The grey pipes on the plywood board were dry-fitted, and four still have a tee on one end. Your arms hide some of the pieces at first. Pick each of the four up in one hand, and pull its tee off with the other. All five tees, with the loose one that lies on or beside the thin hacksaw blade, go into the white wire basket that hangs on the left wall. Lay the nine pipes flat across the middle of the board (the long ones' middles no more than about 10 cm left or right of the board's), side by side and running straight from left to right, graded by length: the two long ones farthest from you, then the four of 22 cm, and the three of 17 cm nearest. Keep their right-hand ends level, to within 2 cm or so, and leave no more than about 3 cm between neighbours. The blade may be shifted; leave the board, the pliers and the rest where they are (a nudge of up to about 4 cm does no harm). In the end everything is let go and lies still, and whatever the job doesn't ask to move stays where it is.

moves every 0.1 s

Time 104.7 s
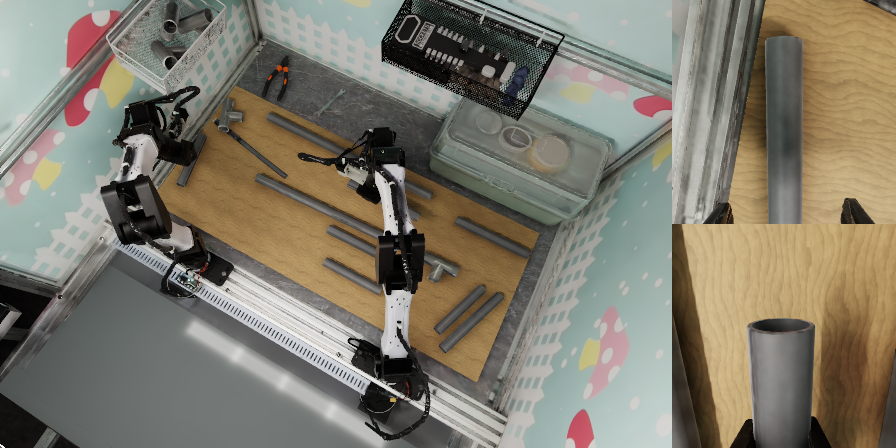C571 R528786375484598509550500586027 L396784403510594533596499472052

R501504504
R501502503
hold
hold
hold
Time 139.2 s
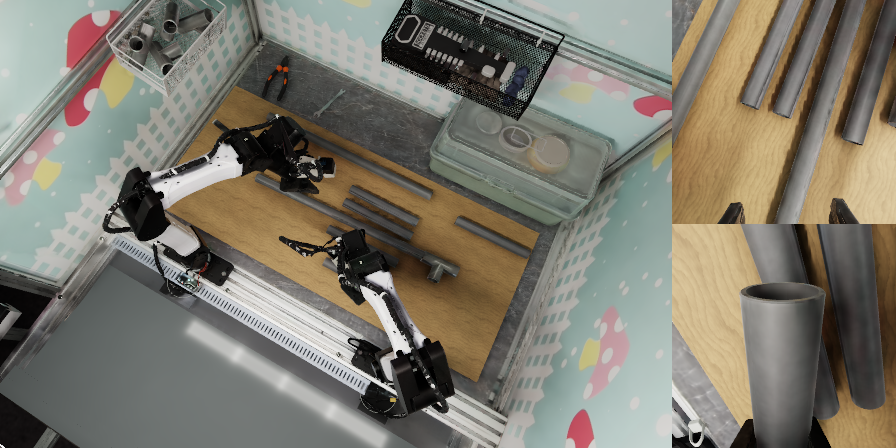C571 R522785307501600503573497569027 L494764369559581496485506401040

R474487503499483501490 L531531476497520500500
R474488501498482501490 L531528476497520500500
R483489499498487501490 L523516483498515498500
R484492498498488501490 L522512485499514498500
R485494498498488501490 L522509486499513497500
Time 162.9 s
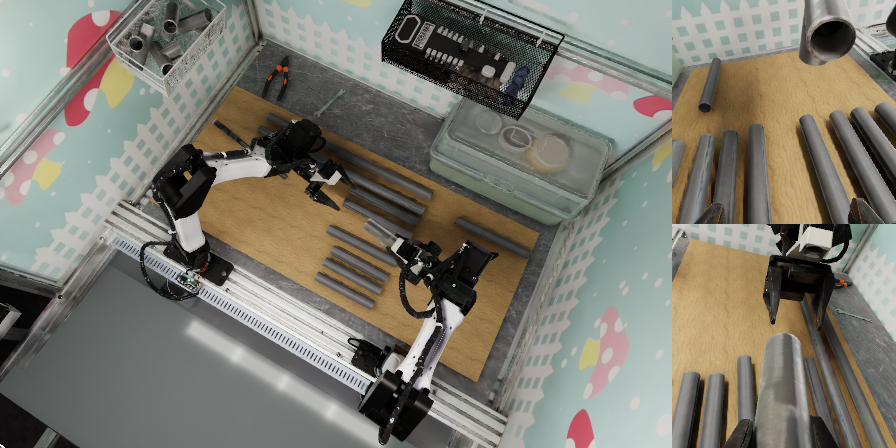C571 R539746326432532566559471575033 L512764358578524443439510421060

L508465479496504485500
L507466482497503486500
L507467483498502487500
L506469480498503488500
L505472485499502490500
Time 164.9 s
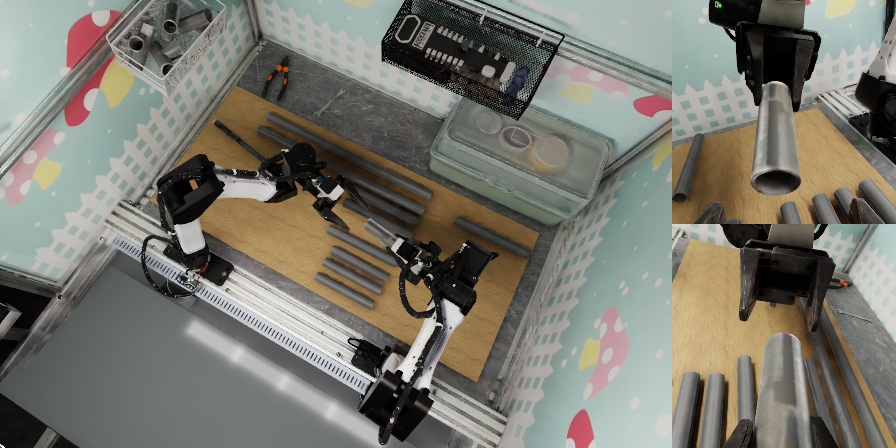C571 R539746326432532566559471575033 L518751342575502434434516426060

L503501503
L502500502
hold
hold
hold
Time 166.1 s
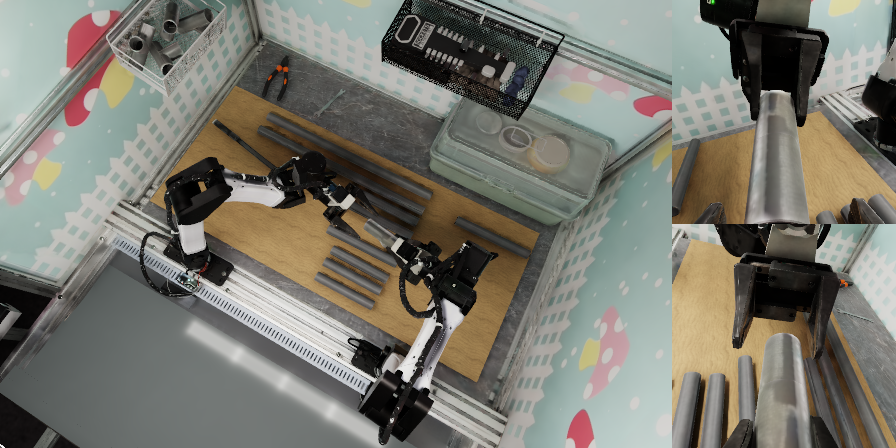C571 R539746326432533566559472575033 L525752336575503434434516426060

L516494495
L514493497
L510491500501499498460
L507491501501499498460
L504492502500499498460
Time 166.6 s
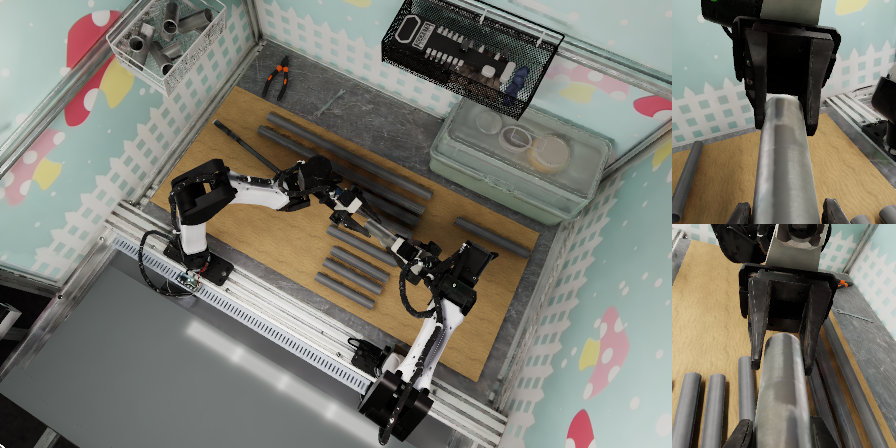C571 R539746326432532566559472575033 L528752335576502435436516425032

L503494501500500498469
L503494501500500498469
L503493501500500498469
R500500501500500500521 L503493500
R500500501500500500521 L502493501
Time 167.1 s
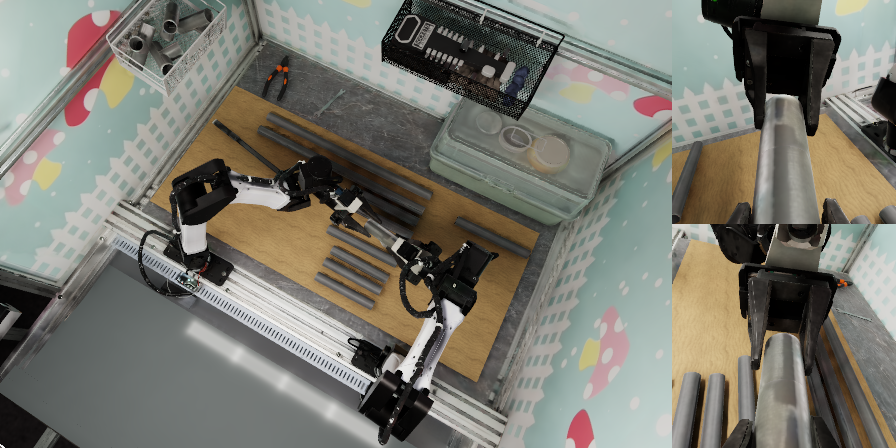C571 R539746326432532566560472575042 L528752335576502435436516425032

R500500501500500500518 L502493501
L501494500
R499502499 L500496500
R499502499 L500497500
R506500495 L488498510501499498490
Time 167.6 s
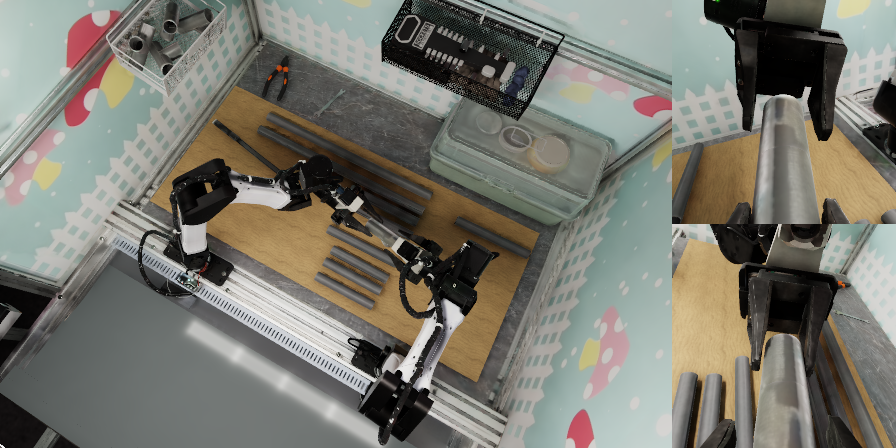C571 R539745326432532566559470575052 L529751335576502435436516425032

R512497491499501501500 L477499520500498498490
R513496491 L476500519
R513498487498501501500 L469494523496494498490
R512500484497499501500 L466483522493491496490
R517502485495499499500 L461476521490488494490
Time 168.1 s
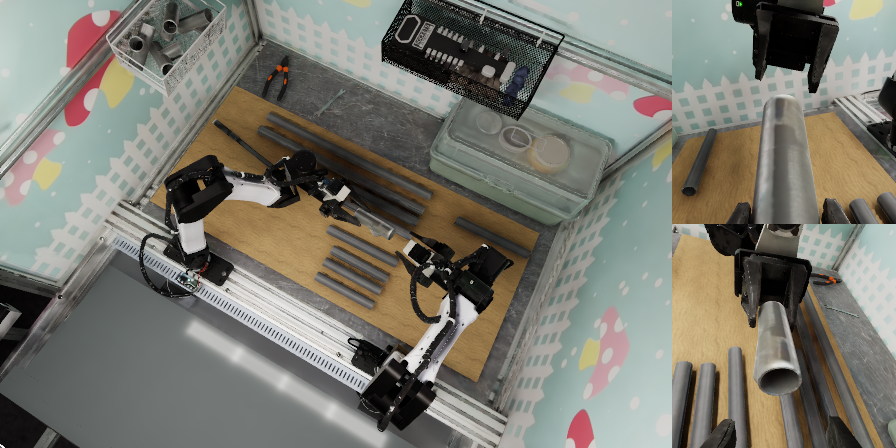C571 R547743324435533568561469573052 L521752343581499442442511419032

R518505486494499498500 L462470525488485492490
R516510489492499495487 L463467525487484491490
R516514491490499493487 L464467526485483491490
R517518496488499492493 L464466526485482491490
R519521499487500491500 L464467527484481492490
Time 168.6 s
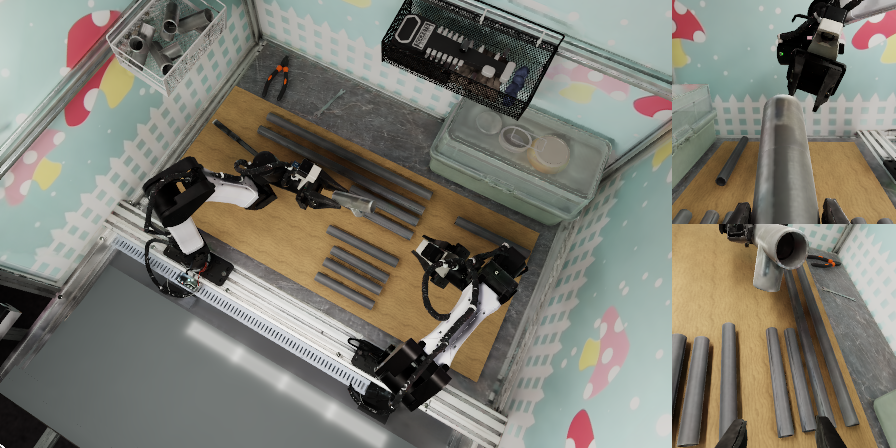C571 R555744324438541567558468574039 L508743352590484460460500408032

R520523500486501491500 L463468527484481492490
R521523501486501491500 L464470529483480492490
R523523502486501490500 L464473530483480493490
R524524503486502490500 L464475530482480494490
R524524503486502490500 L464476530482480494490
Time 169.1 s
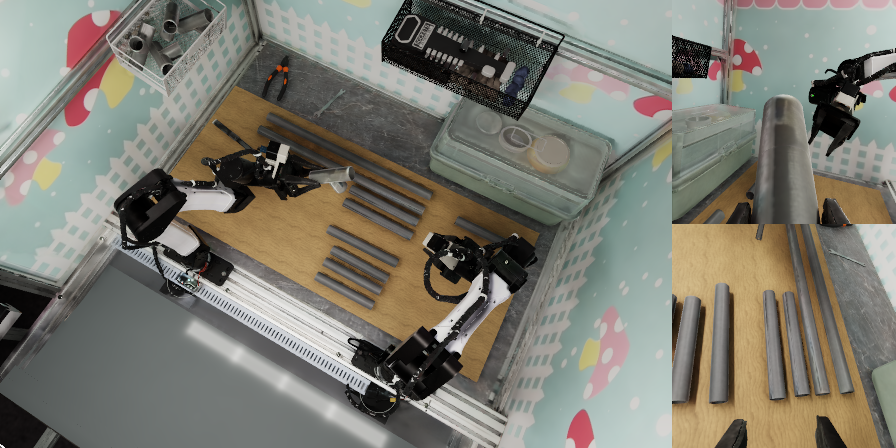C571 R562749327444555562555469577039 L494731361594470485480486403032

R524524504486502490500 L465479531481480495490
R525524504486503490500 L466485533479481496490
R525524504486503489500 L467489534478480497490
R524524504486502489500 L467492535477480498490
R525523505486502489500 L467493535477480498490
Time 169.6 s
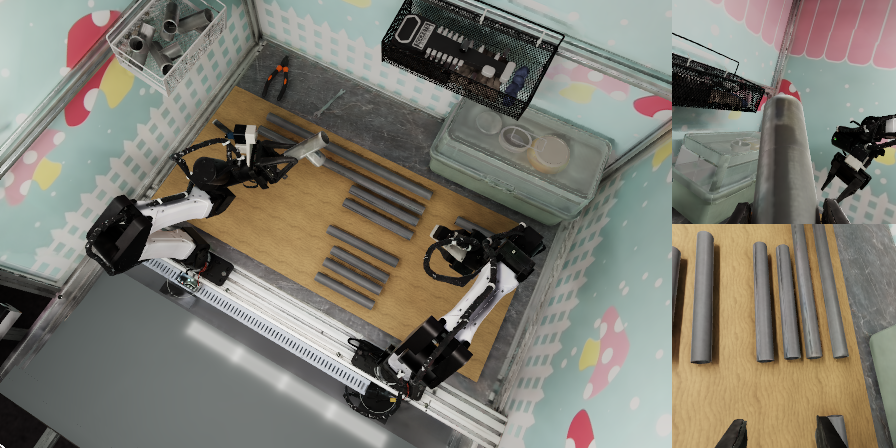C571 R571754330454568557553471579039 L481719369591461512500470405032

R525524505486502490500 L467495536477481498490
R525524504486503490500 L468498537476481499490
R525523503486503490500 L469499537476481499490
R525523503486503489500 L469495536476481498490
R525523503486502489500 L468490535478481497490
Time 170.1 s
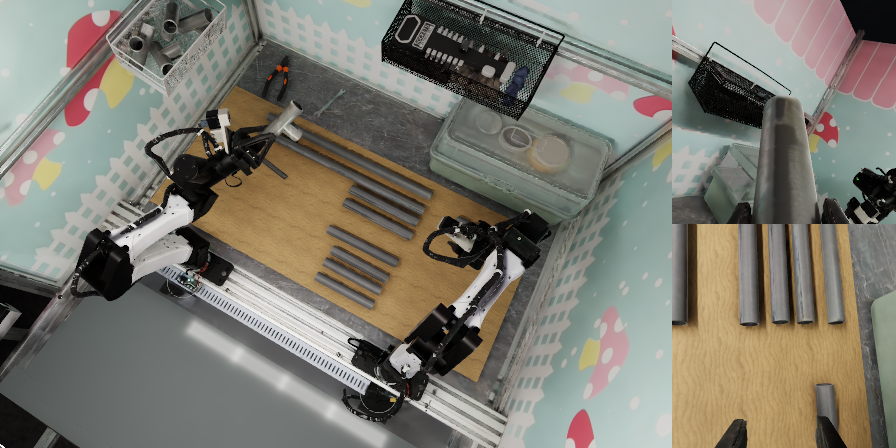C571 R580760334464579550552473581039 L469713380583462541517448416032

R525524503486502489500 L467488535479480496490
R526524503486503489500 L465488534479480496490
R526523503486503489500 L465490534479481497490
R526522503487503489500 L464490533479481497490
R526522503487503489500 L465490531480481496490
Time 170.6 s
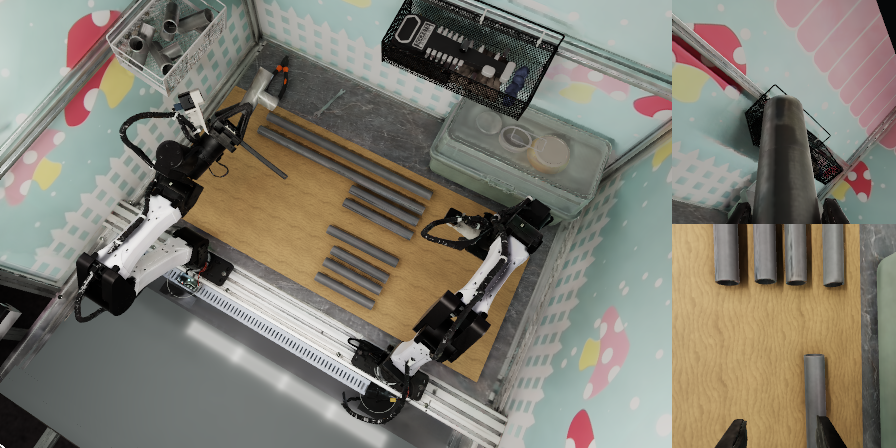C571 R588765338475588541550475583039 L457704391568469566531430435032

R526523502486503489500 L465490529480481496490
R526523502486503489500 L464490528480481496490
R527523502486503488500 L462489528481481496490
R527523502486503488500 L463490529481482496490
R527522502486502488500 L464492528480482496490
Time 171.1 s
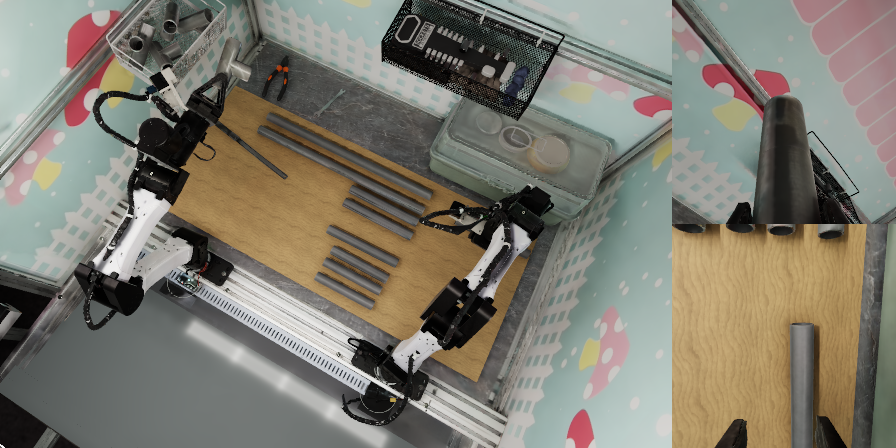C571 R597770342488594532549478584039 L444695402549481585538417459032

R527522502486502488500 L464493527480482496490
R527523501486503488500 L464492525481482495490
R526523500486503489500 L463492524481482495490
R520519497489503492500 L473499516486487497490
R518519496490502492500 L475500513487488497490
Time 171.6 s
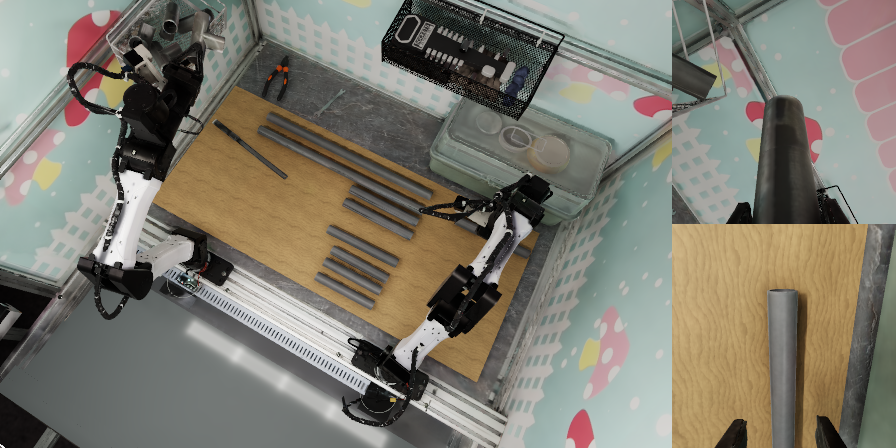C571 R605775345499597523548480585039 L433688412529496596538409484032

R516518495490502493500 L476501511487489498490
R516519498490502493500 L476496513488489498490
R513517498491501494500 L481496508492491498490
R509517495492501496500 L484499505493492499490
R507516494493501497500 L485501504493493499490
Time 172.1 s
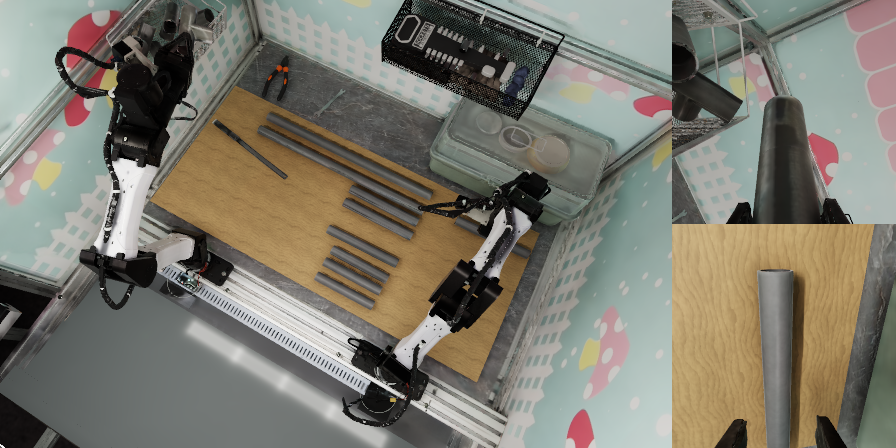C571 R608778346505598519548482586039 L427686417519507598537407499032

R507516495494501497500 L484498505494493499490
R506518495494501497500 L485497504496494499490
R505518494494501498500 L486497503496494499490
R504520493493501498500 L488497503496495499490
R503522492492501499500 L488496503497495500490
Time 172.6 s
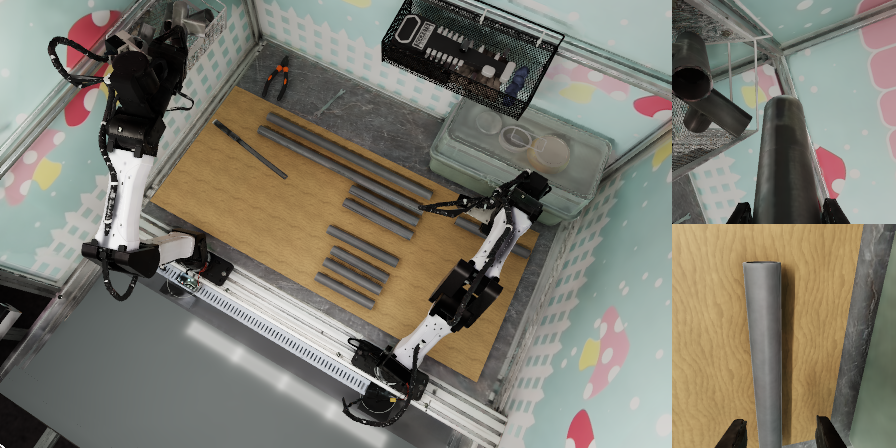C571 R610778348508598520548479585039 L424684419514512598535406507032

R502523491492501500500 L487496502497495500490
R501522491492501500500 L489498501498496500490
R501519490493501500500 L491499499499497500490
R500517490493500500500 L494500498
R500517490493500500500 L495499498
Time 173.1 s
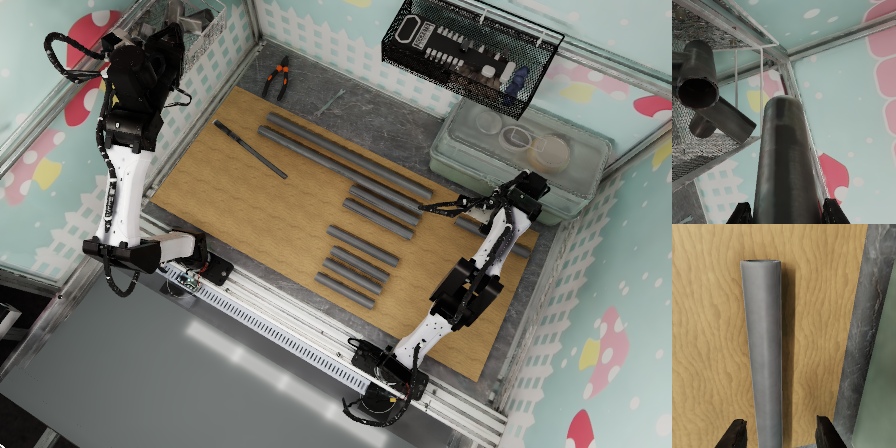C571 R610780348508598519548480585039 L423684420511515598534407510032

R500516490493500500500 L495499498
R500515491493500500500 L495498498
R500510494495500500500 L495498498
R500504496 L496498498
R499500497 L498498498
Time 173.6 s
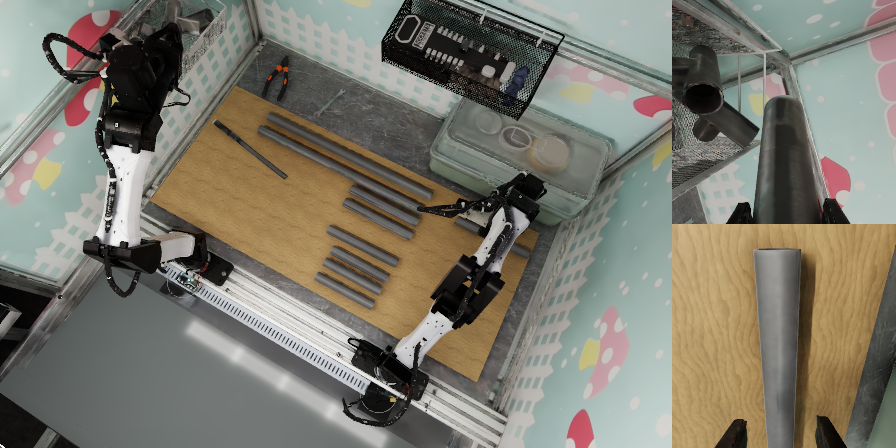C571 R611784346509599513549484586039 L421684420510515598534407511032

R498499498 L499498498
R498499498 L500498498
R498499499 L500498498
hold
hold
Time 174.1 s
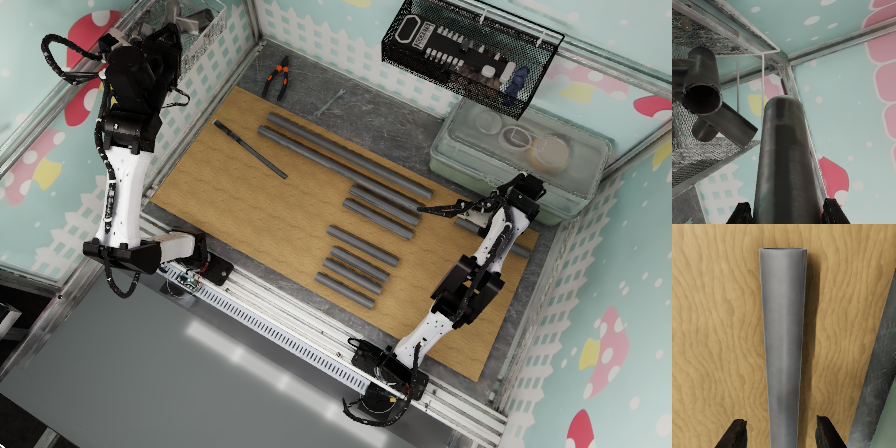C571 R610784345508599512549485586039 L421683420510514598534406510032

hold
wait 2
R501508502 L496498504498498500490
R501517504 L491495508495495499490
R502527506 L486493512493493498490
R504532510 L483496514491491497490
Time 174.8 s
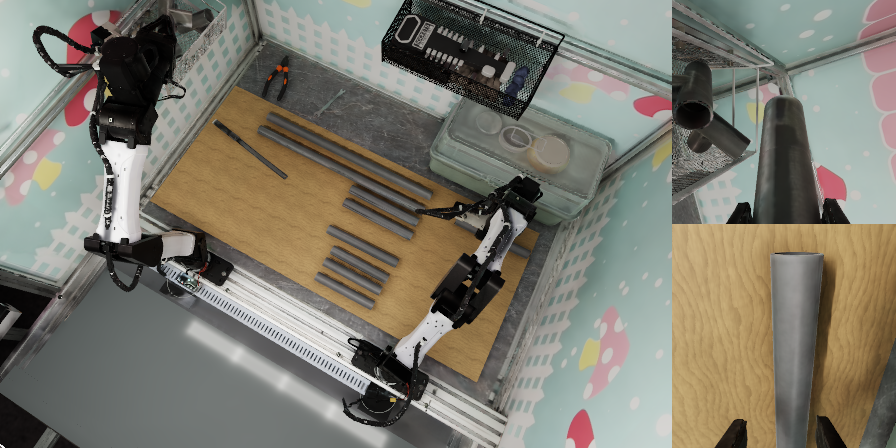C571 R609789345507599511548487587039 L418678421505515599533407513032

R506532511 L482506515489490496490
R507529511 L481513516487490496490
R507522511503500498500 L485523512489492496490
R506517509503500498500 L489531507492494496490
R505512508502500499461 L496534506491497497490
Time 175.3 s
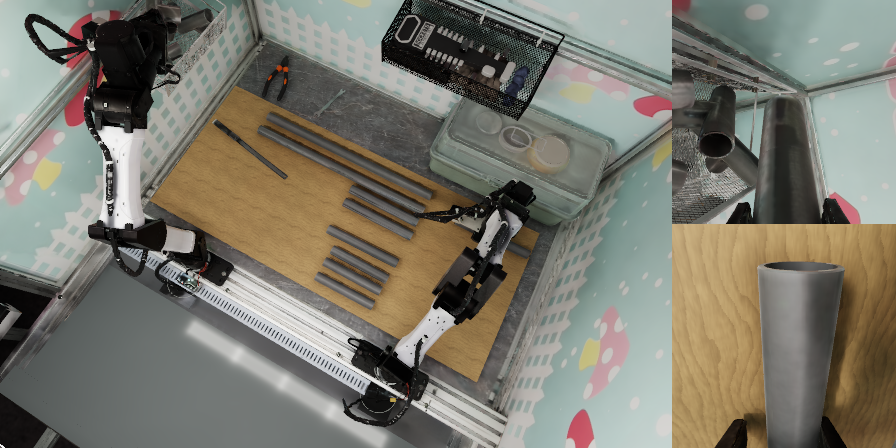C571 R610798346507599511548487587033 L413682425496525597530408525032

R504508507502501499461 L499530508489498497490
R503506505502501499474 L500521509489499497490
R503505505502501499474 L500523510487499497490
R503505505502501499474 L500526509485499497490
R503506505 L501527507485500497490
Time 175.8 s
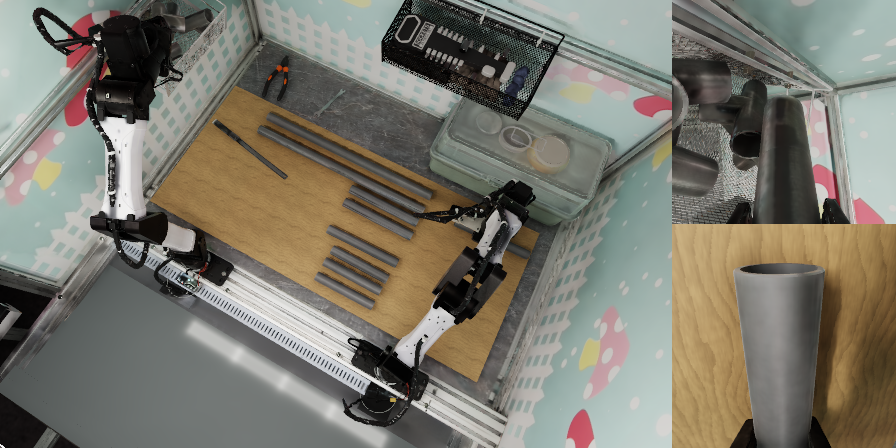C571 R610798347507599511548486587027 L412688428495537593529412537032

R503491503 L501526506486500496490
R503477503503501499490 L501525504487500497490
R501466501503501499490 L502527504487500497490
R500456500503500498490 L503528504486500497490
R495450498 L503528503487500497517
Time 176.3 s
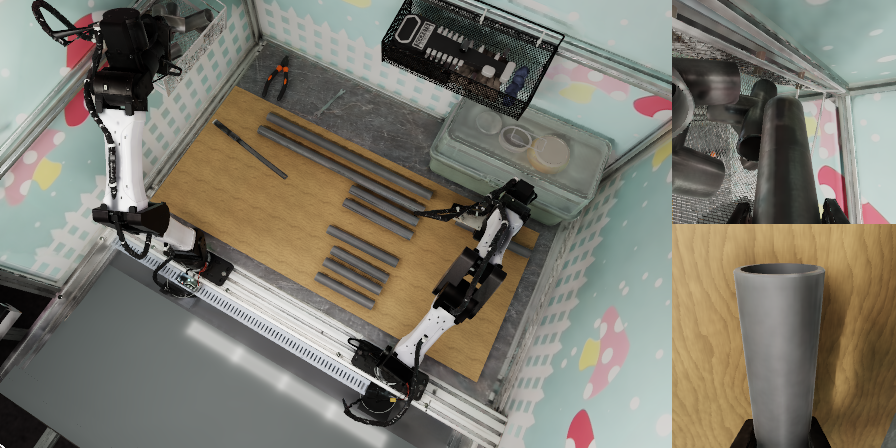C571 R611796347507599511548486587027 L412688429495541591528413541032

R490446496 L503528503488501497517
R483446497502500499490 L503528502489501498516
R478449498 L502524503491500498500
R473458498 L504512495497500498500
R469465497501501499490 L505500487502501499500
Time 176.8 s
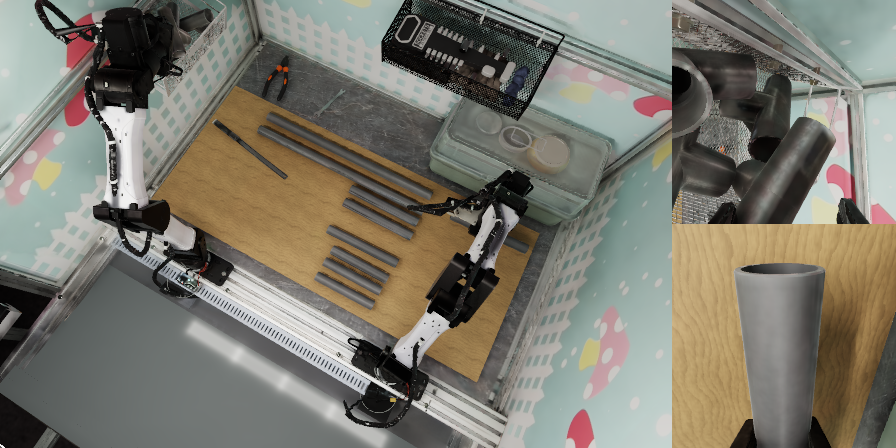C571 R603785348507599512547486587027 L412692428495547588527415546048

R467473496500502500490 L506487480508501500500
R467479495 L506470475514501500500
R468482495 L507462478512501501500
R469482495499503499490 L505463484506500501500
R471480497 L512483483501500502500
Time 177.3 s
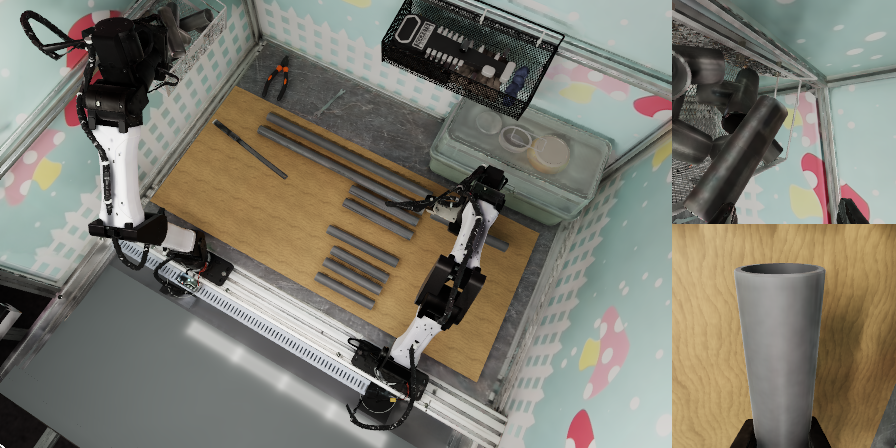C571 R589784348505599509547490588027 L415679420498534594527410533048

R471480498501503499490 L519508476496500504500
R471481496500503499490 L523534473492500505512
R471481497 L519538473493499505512
R470481497500502499490 L514536477495497505507
R470481496 L514533481497497505500
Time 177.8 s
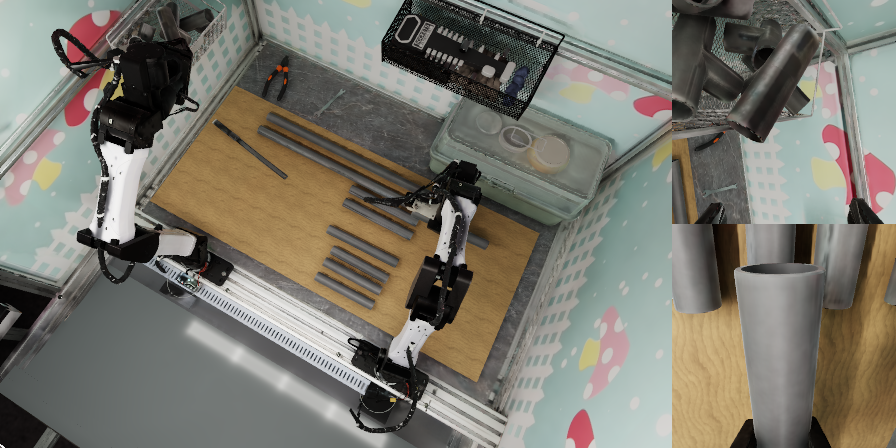C571 R576784350504600507547492588027 L425690410501541591535415538060

R471481495500503499490 L513532484499498505500
R471482495500503499490 L512533486500498505500
R471482495500503500490 L509534486501499506500
R471483495500503500490 L509533487502500506500
R471482495500503500490 L507534488502501507500
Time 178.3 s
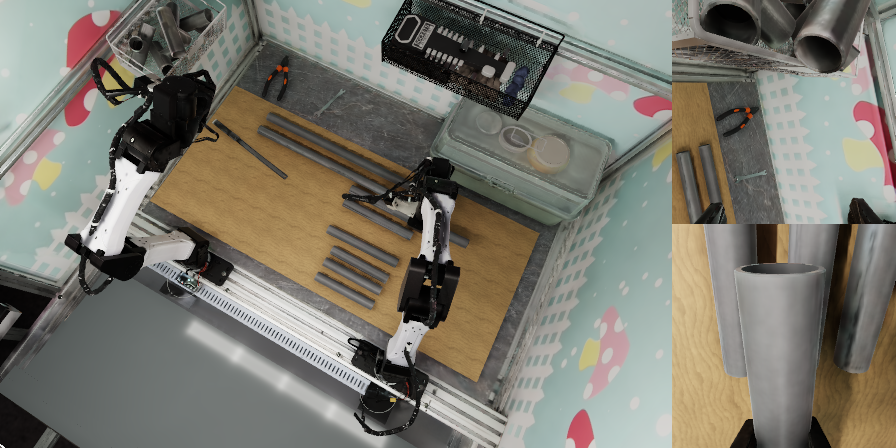C571 R563784351503600505547494588027 L432706402501544590544419539060

R471482495500503500490 L507535489502502507500
R470482495500503500490 L505536491502504508500
R471482495500503500490 L504537491503506509500
R471482495500503500490 L504538492503507510500
R471482495500503500490 L505538492503508510500
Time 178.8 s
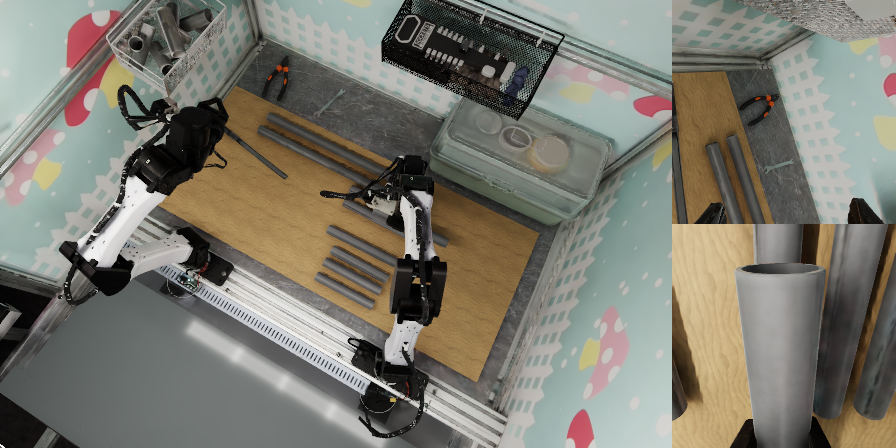C571 R549784351502600503547497588027 L434723397504545589554424536060

R471482496500503500490 L505538493503509510500
R471482498500503500490 L505538493502510511500
R472482499500503500490 L507539493502512510500
R472482501501503500490 L510539493501514510500
R472486501500503500490 L512541493501516510500
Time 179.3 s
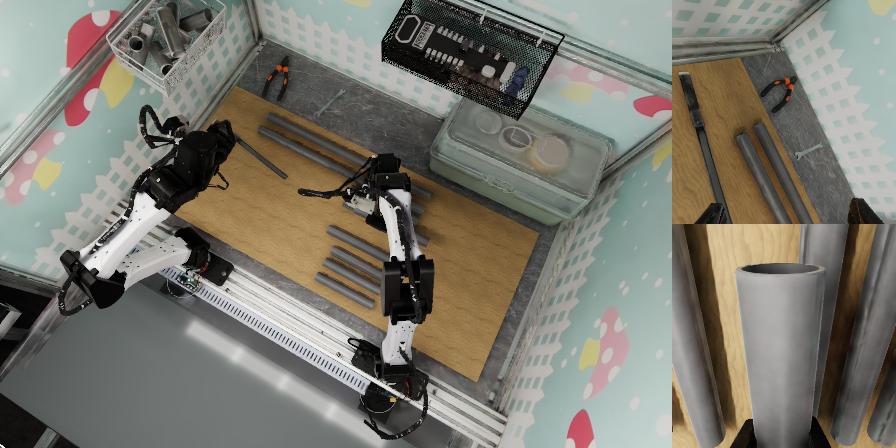C571 R536782351501600502547498588027 L435740394510546588566431529060

R472489500499503500490 L512541493500517509500
R482491500499503500490 L510528496501513506500
R485494499498503500490 L510524497500513505500
R486495499499503500490 L509522498501512505500
R485496500 L509527497500512505500
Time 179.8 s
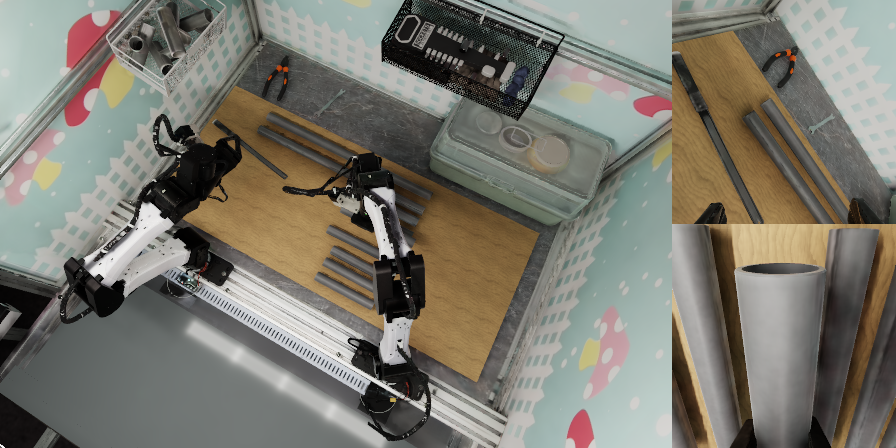C571 R528783352501600500549499587027 L437750392520547586573434519060

R488494500 L507521497499510505500
R494496501500501501490 L507516498500509504500
R499498503 L506512499501508503500
R499500503 L505516498500508503500
R499500503 L504516498499507503500
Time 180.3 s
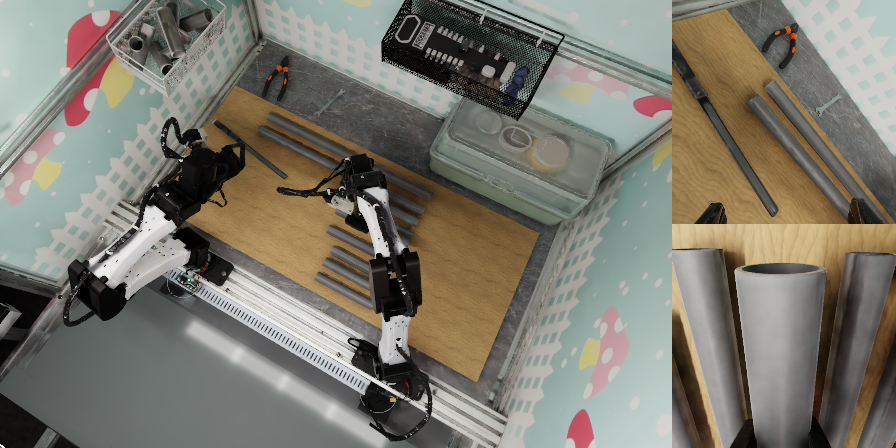C571 R524785352501600499549500587027 L439757391526550583578438513060

R499500502 L504513498500507503500
R499501500 L504513498500506502500
R499503499 L503513498500506502500
R498503499 L503513498500506502500
L503509499500505502500
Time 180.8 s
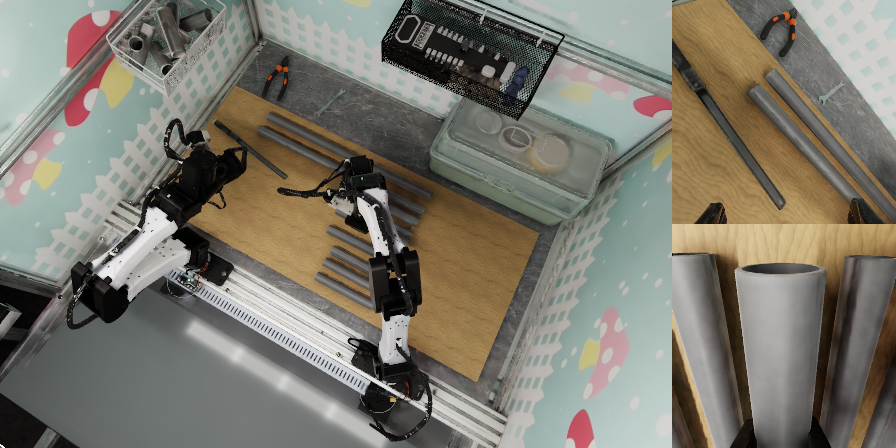C571 R524787352501600500549500587027 L440761390530551580579439509060

R498498500 L503506499501504502500
R499496500 L502504499501502502500
R499496500 L501505499
R499496499 L500505499
R499496499 L500505500
R499496499 L500505500
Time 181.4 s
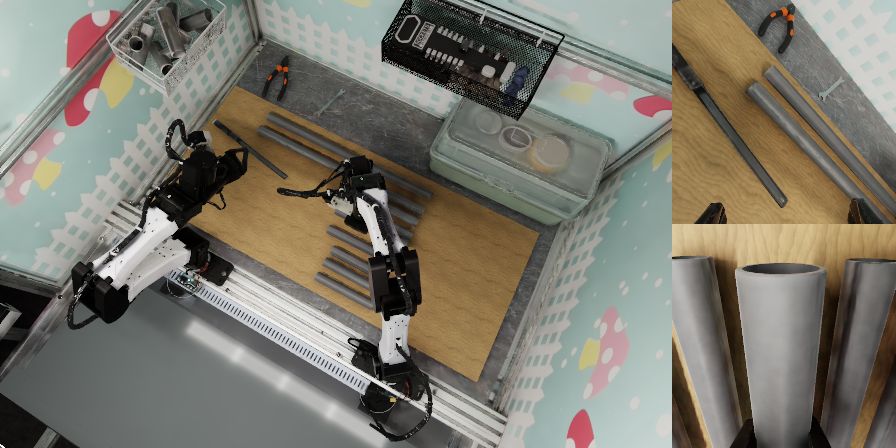C571 R524788352501600500549499587027 L440762390531551580580440507060

R499495499 L500503500
R500496499
R500496499
R500496500
R500496501
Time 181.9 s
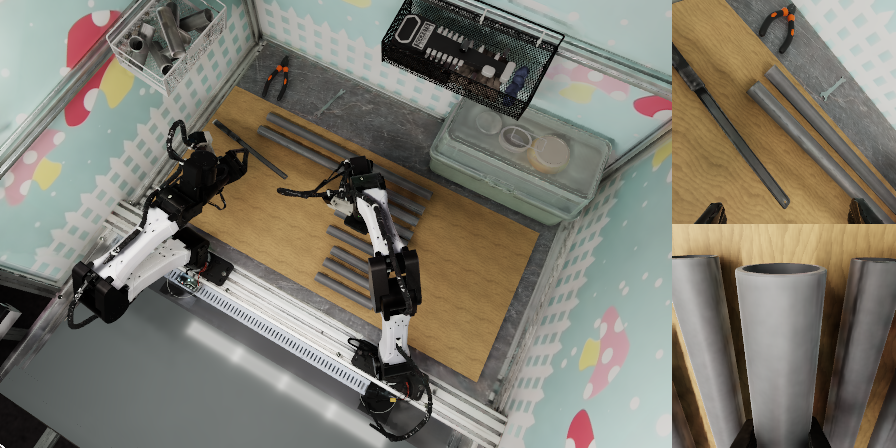C571 R524788351500600499549501587027 L440762390531551580580441507060

R500496502
R500496502
R500498501
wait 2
R500509501
R500518502
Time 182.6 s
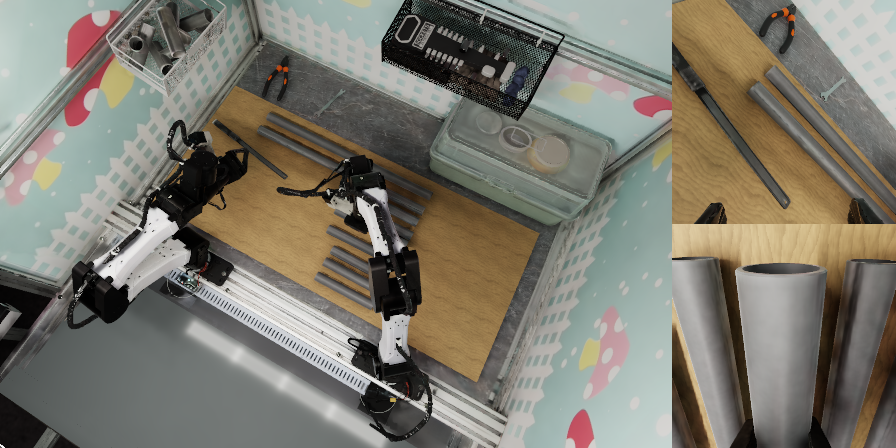C571 R524787352500600500549500587027 L440762390531551580580441507060

R500527502
R500534500
R500533501
R500531502
R500523502500500500514
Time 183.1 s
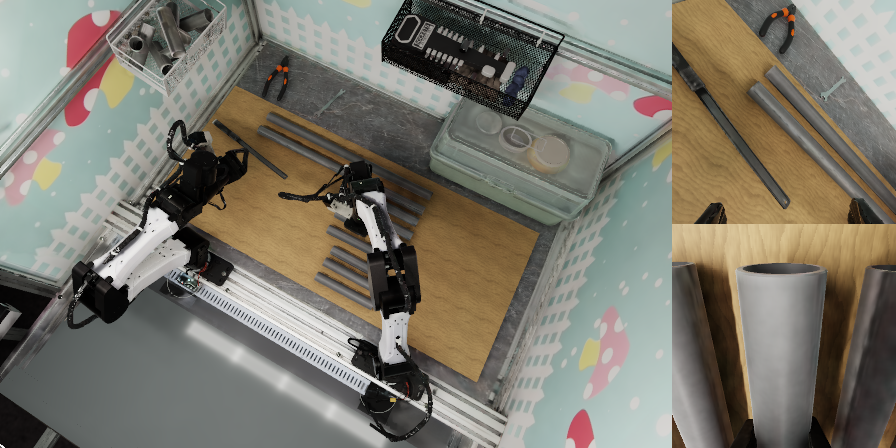C571 R524795352500600500549500587027 L440762390531551580580441507060

R500517501500501500509
R500513500499501499508
R500512499
R501512498
R501512498
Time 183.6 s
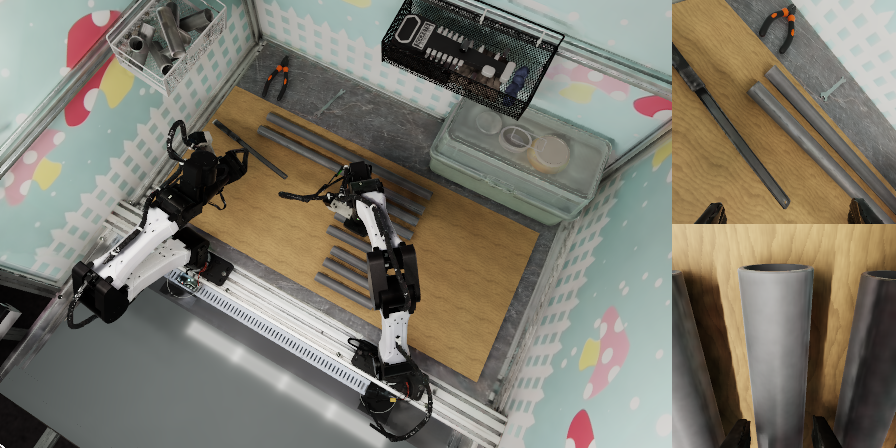C571 R524796353500600501550499586036 L440762390531551580580441507060

R501511498
R500490498500499500500
R500469500502499500500
R503454499502500500500
R506443499503501500500
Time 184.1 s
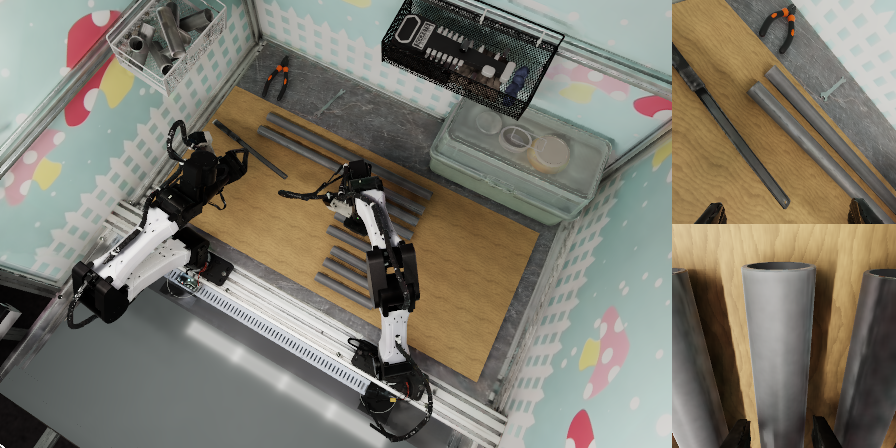C571 R523793353500600499550500586036 L440762390531551580580441507060

R512441492503502500524
R518444484502504500524
R527454477502506500513
R534463474502508500500
R537472472502509501500
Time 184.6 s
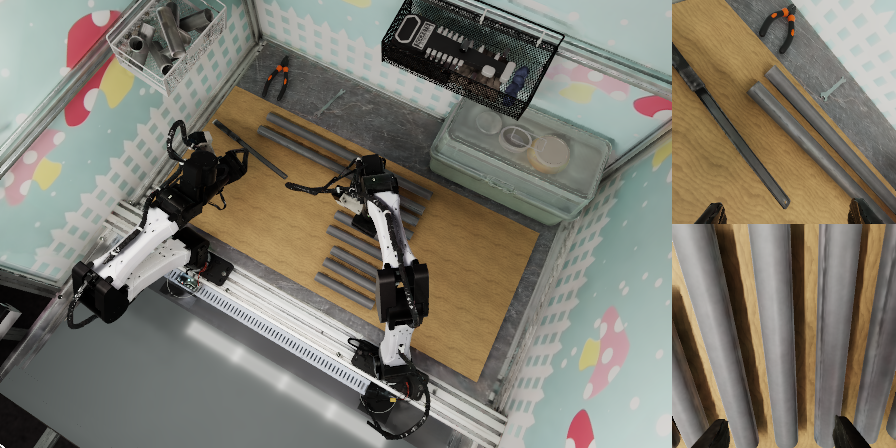C571 R531778348500600503556498583059 L440762390531551580580441507060

R537479469501509501500
R536483470502508501500
R534483471503507501500
R533482473504507501500
R533482475504507501500
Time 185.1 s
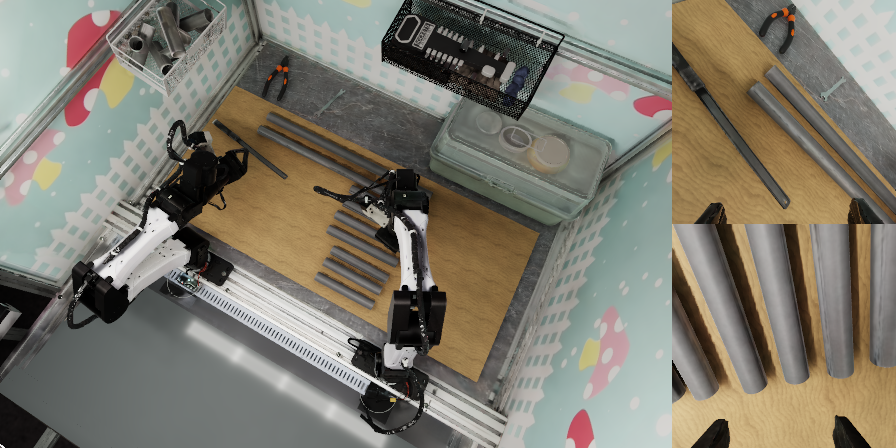C571 R546775337500600503567497574059 L440762390531551580580441507060

R533483475504507502500
R533484474504506502500
R532484473504506502500
R531484472504506502500
R530484472503506502500
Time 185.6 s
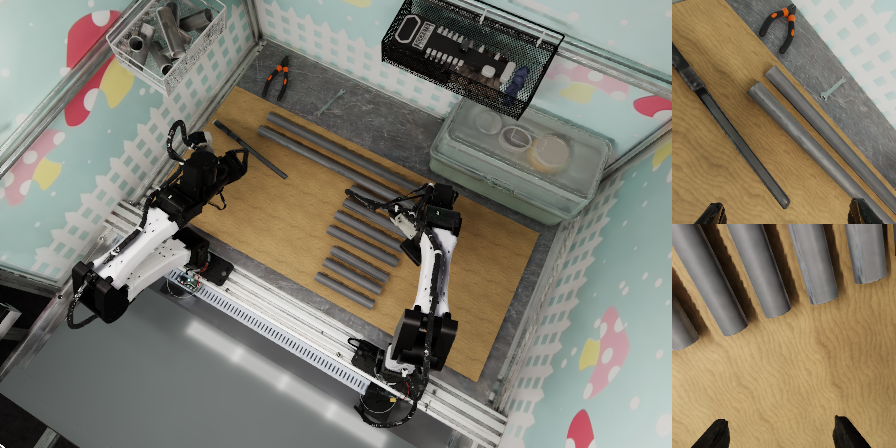C571 R559771329500600507576496565059 L440762390531551580580441507060

R530485472503505502500
R529485472503505502500
R528485471503505502500
R526486472503504501500
R521487475503503501500
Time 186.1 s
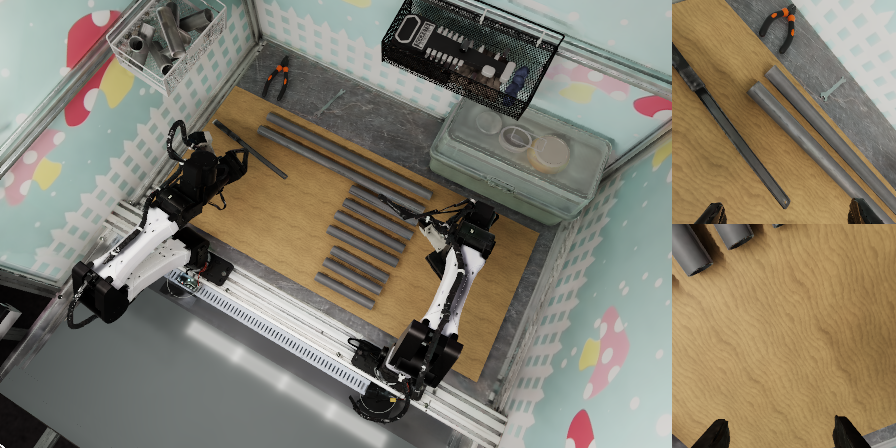C571 R574768319500600509584495554059 L440762390531551580580441507060

R516488479502502502500
R507490485
R506490488502500501500
R505489490
R507488490503501500500
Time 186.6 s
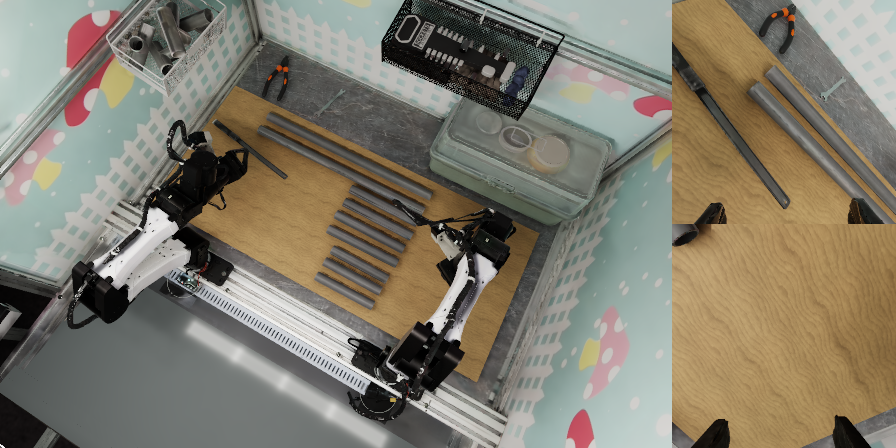C571 R580767313499600509586496550059 L440762390531551580580441507060

R507488490503501500500
R506487492503500500500
R505487493504500500500
R505486493504500500500
R505486494504500500500
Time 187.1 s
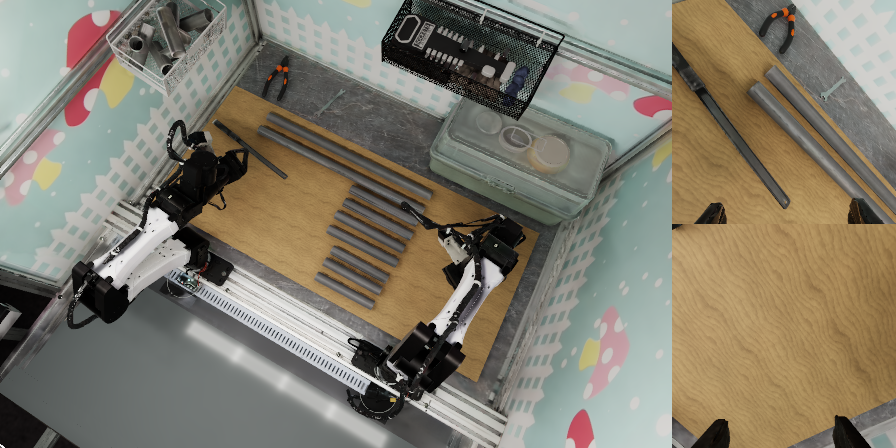C571 R583767311498600509588497548059 L440762390531551580580441507060

R503486496504500499500
R501487498503499499500
R499487499503499499500
R499487499503499499500
R499488499503499499500
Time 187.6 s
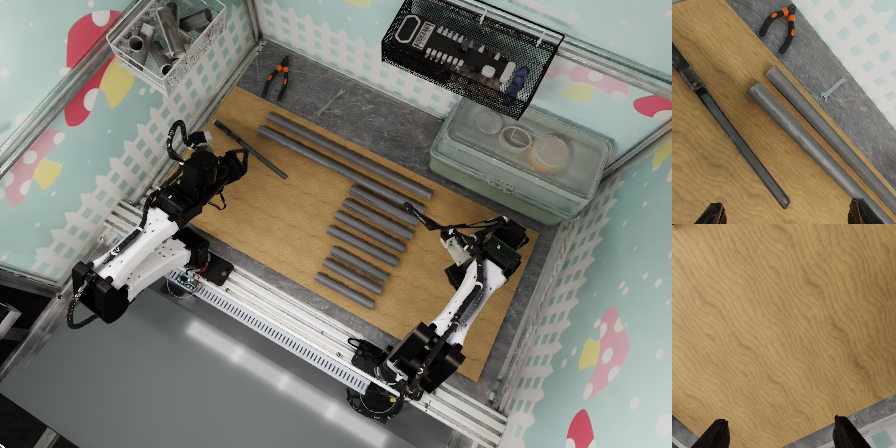C571 R584766310498600509588497547059 L440762390531551580580441507060

R499488499503499499500
R499489499503499499500
R499492499
R500497499
hold
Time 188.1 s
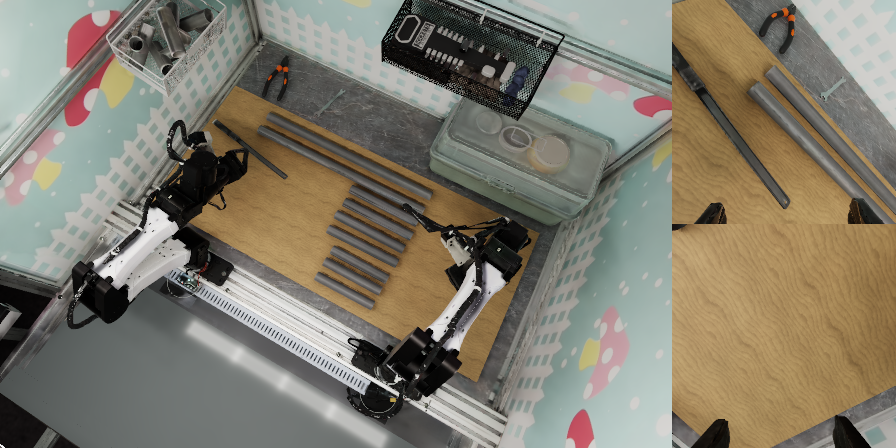C571 R583763310499599512587495548059 L440762390531551580580441507060

hold
hold
hold
L499487500500500500492
L498475500500500501492
L494461501502498506495
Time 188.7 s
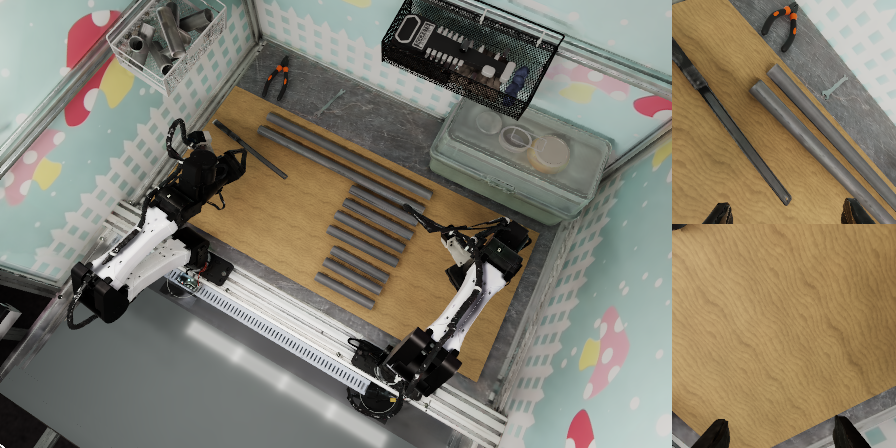C571 R583763310499599512587495548059 L439760390530552580581441508053

L491451503505496511500
L487453504505493516500
L483458506504491519500
L482461509503490519500
L482460511503490518500
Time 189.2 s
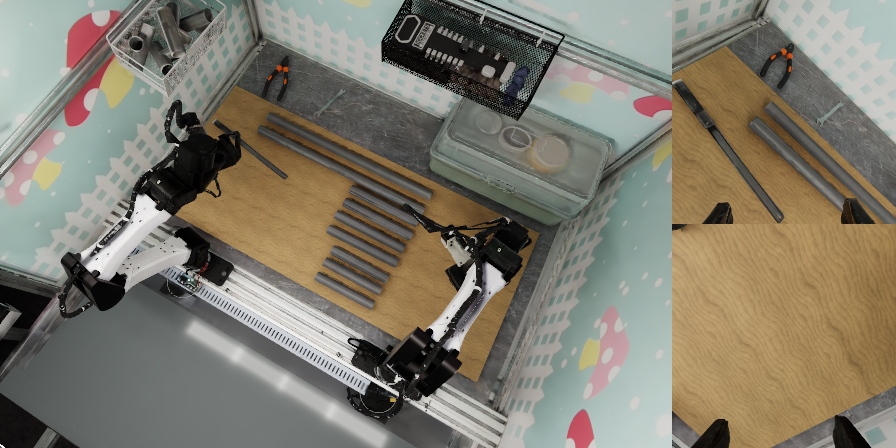C571 R583763310499599512587495548059 L438741392518551584587453510053

L484459511502490517500
L485458512502491516500
L486458511502491515500
L486459511502491514500
L487459511502492514500
